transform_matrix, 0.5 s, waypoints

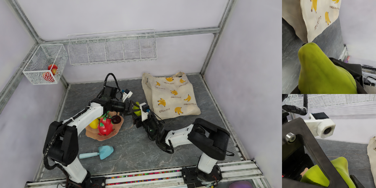R 326 7 179, 89 45 -3, 44 -89 -13, 64. L 323 7 180, -1 -89 -45, -24 -44 87, 57. Camera -121 3 873, 63 -3 -78, -9 -100 -3
right matrix: 0.086 0.440 0.894 0.326 -0.108 -0.888 0.448 0.007 0.990 -0.135 -0.029 0.179; gripper: 0.064
left matrix: 0.972 -0.235 -0.010 0.323 -0.115 -0.438 -0.892 0.007 0.205 0.868 -0.453 0.180; gripper: 0.057

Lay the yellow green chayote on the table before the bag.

right matrix: 0.081 0.446 0.891 0.326 -0.115 -0.884 0.453 0.006 0.990 -0.139 -0.020 0.181; gripper: 0.043
left matrix: 0.972 -0.235 -0.008 0.324 -0.114 -0.440 -0.891 0.008 0.206 0.867 -0.455 0.180; gripper: 0.051
